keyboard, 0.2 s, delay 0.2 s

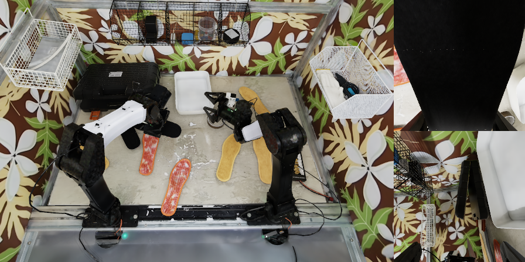R 61 745 605, -78 5 62, -3 99 -11, 84. L -137 771 490, 5 95 31, 31 -30 90, 67. Camera 871, 2 85 52, 100 -2 0

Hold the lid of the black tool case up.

R> a30 r1 w1 j1 L> a27 r2 w5 i5 q3 l1 x3
